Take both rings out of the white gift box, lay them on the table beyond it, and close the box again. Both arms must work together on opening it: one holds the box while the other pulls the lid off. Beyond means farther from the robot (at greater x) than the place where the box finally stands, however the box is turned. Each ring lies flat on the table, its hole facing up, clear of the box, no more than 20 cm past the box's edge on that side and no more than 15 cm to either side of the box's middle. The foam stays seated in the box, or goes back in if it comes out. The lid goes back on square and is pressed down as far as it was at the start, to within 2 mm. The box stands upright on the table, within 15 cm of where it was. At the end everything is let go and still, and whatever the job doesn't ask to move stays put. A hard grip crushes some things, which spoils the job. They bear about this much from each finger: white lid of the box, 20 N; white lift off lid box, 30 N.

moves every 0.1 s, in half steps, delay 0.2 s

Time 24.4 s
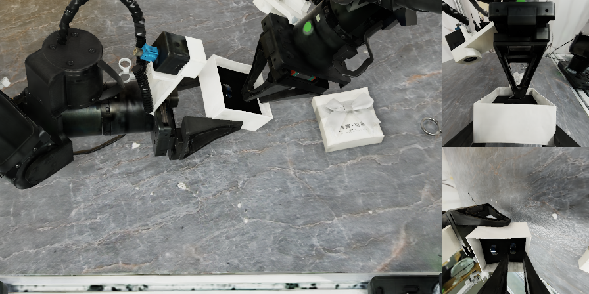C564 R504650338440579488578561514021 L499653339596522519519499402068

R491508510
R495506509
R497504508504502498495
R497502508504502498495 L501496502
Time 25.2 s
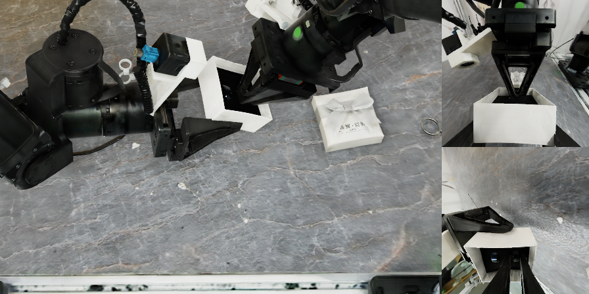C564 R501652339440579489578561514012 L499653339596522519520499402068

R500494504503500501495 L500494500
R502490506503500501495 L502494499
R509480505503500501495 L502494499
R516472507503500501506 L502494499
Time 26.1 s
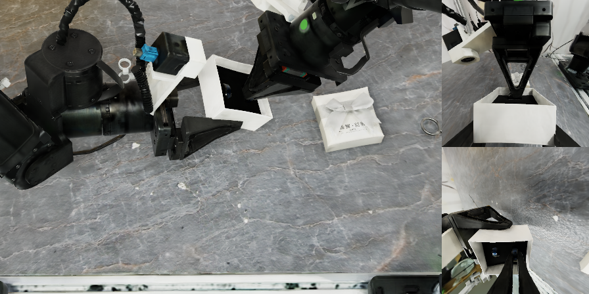C564 R504648340440579490578561514008 L499652339596521519520500402068

R514466497
R507472495
R504474500
R503472503506498504500
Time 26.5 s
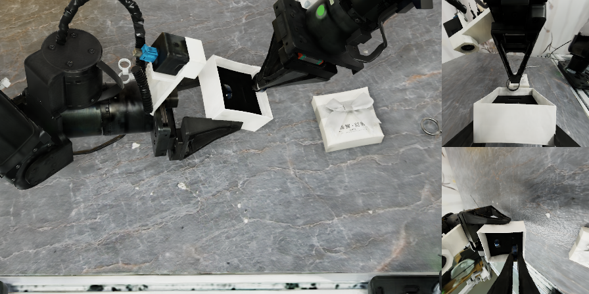C564 R507646340441580489579560513008 L499652339596521519519499402068

R503472503506498504500
R502476504506498504500
R501484502
R499494498
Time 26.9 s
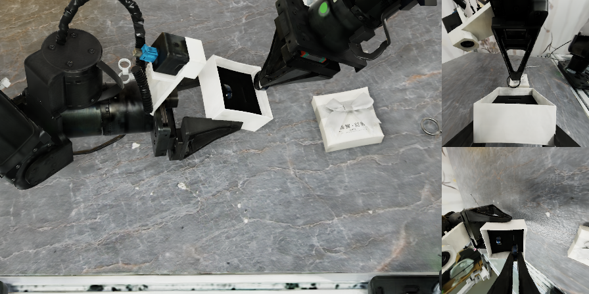C564 R507644340441580490578560515008 L499652339596521519519499402068

hold
hold
hold
hold
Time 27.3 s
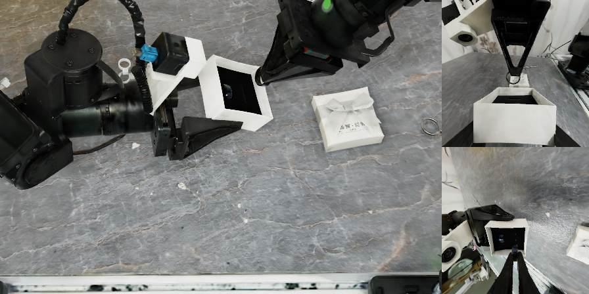C564 R508643340440580490578560516008 L499652339596521519519499402068

hold
R493500516
R489500532
R481502560
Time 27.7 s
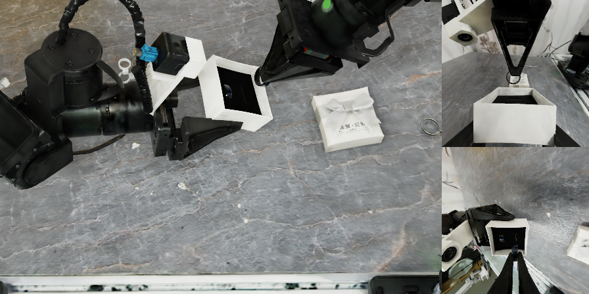C564 R508642340440579490578561516008 L499652339596521519519499402068

R477510576
R477516572
R478530567493500503500
R475546560490500508500
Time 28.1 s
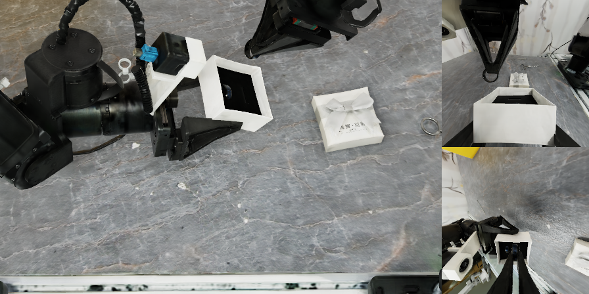C564 R504641350439579492577561517008 L499652339596521519519499402068

R476552553491500510500
R474566543491500515500
R470572538494498522500
R466580538495498526500
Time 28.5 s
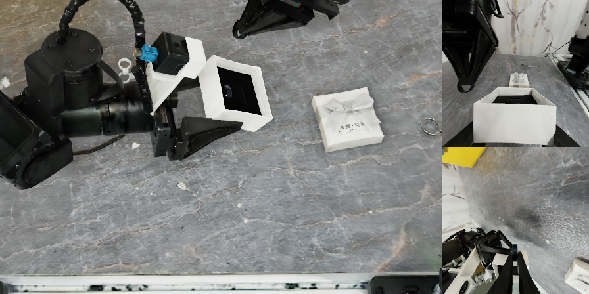C564 R501646359437577489575564514008 L499652339596521519519499402068

R467590535495498526500
R468596528495500526500
R475582519496500521500
R481574512496500517500
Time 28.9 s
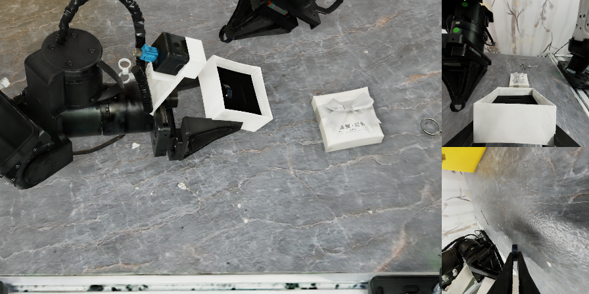C564 R497657365429569486568572512008 L499652339596521519519499402068

R487566510498500512500
R493560503497500508500
R497556497495502504500
R500546494494502502507
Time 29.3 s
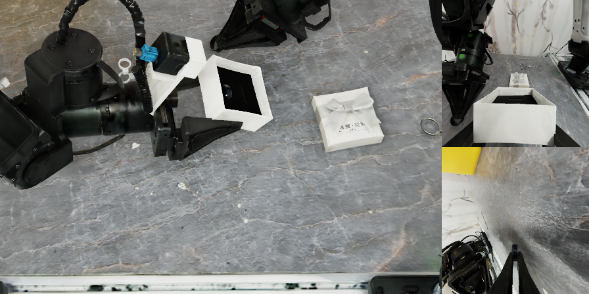C564 R494666368424563486562578512008 L499652339596521519519499402068

R501536493
R503530492494502500514
R505530491493502499508
R513526490491502499509
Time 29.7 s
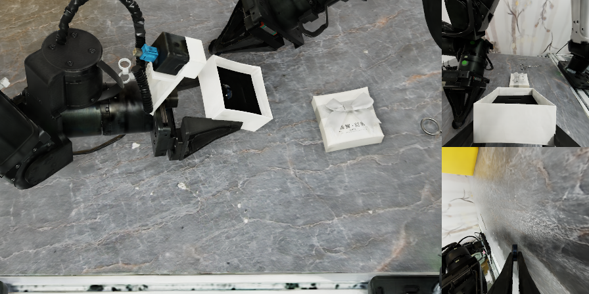C564 R494668368423562487561578514010 L499652339596521519519499402068

R522522491491500499500
R532506489490500497500
R537492485490500497500
R532460478493498499500
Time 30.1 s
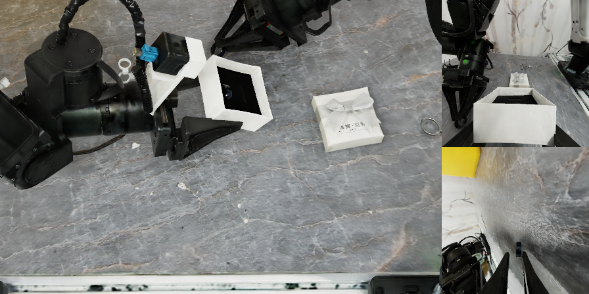C564 R495668369422562488560579513020 L499652339596521519519499402068

R525426472
R520392470
R519376466
R518384460497498499500
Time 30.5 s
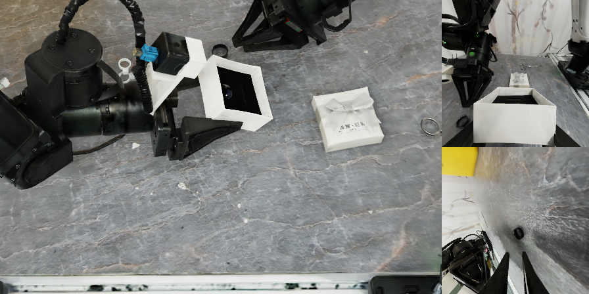C564 R501663367423562486561578510020 L499652339596521519519499402068

R518396449493500494500
R513428430493500483500
R506450418497500471500
R503480410498502464500
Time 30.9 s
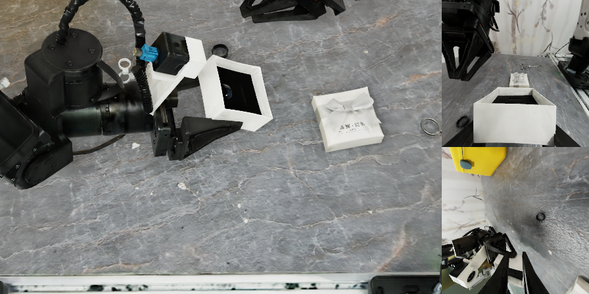C564 R503643363422562489561578514020 L499652339596521519519499402068

R499506412496504463500
R505524427494506464500
R511528459495508472500
R511528469495508478500
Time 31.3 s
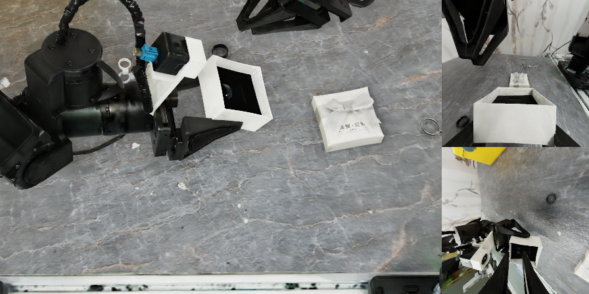C564 R502635351430571490569571518020 L499652339596521519519499402068

R510528472498508484500
R506526467497506486500
R504520472500504489500
R503516481501504491500
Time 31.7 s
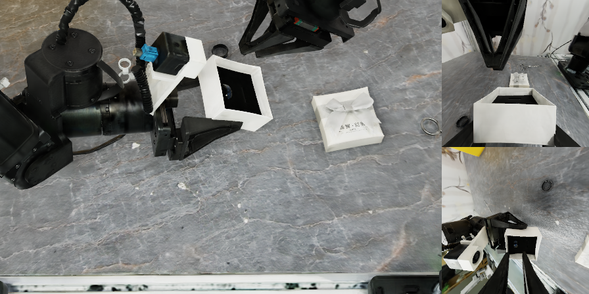C564 R503637345436576489575565515020 L499652339596521519519499402068

R504516488501504491500
R501518487501502493500
R500518485501502493500
R501518482501502493500
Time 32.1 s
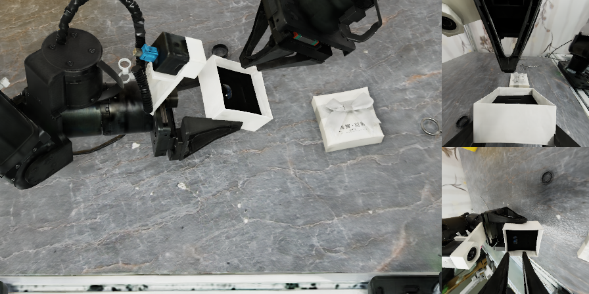C564 R503638341437577490576563514020 L499652339596521519519499402068

R502516488502502495500
R502514495502502495500
R502514499500502496500
R502514499500502494500
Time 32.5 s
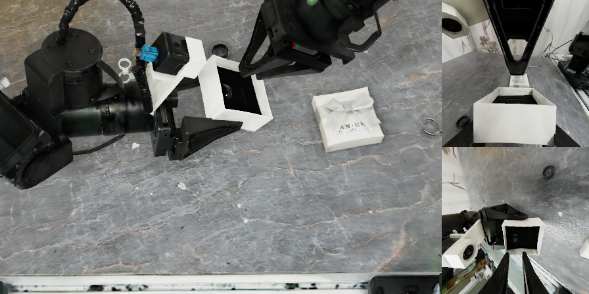C564 R503638339438578490576563514020 L499652339596521519519499402068

R502514499500502494500
R502514499500502494500
R502514499
R502512499
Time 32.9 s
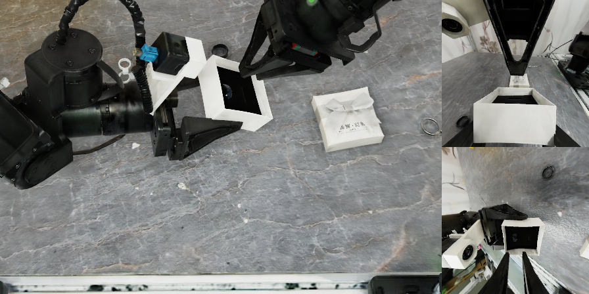C564 R503639339438578490577563514020 L499652339596521519519499402068

R503508501
R501504502
hold
hold
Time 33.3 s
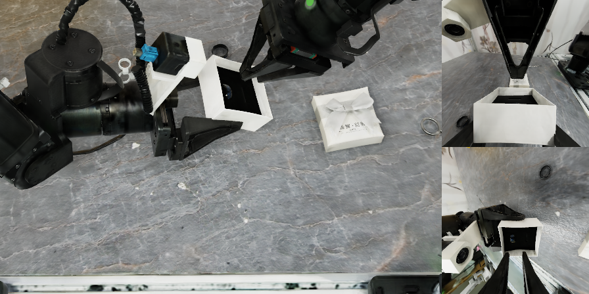C564 R503640339440579491578561514020 L499652339596521519519499402068

R497504499
R496506500
R491512499501500502500
R487516499
R482522499
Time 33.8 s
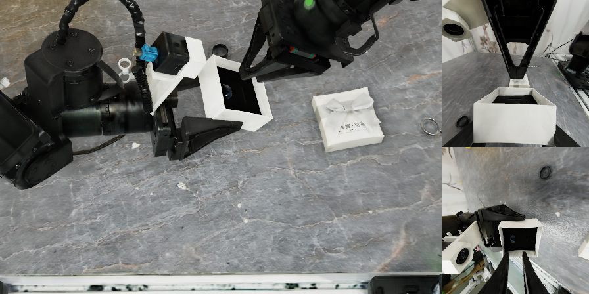C564 R503640339440579491578561514020 L499652339596521519519499402068

R478522500
R477522503
R477522503
R478520505
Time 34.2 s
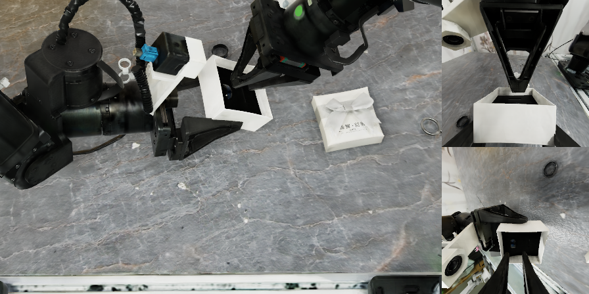C564 R500643338439579490578561515020 L499652339596521519519499402068

R480522504
R484520504
R489518505
R491512506
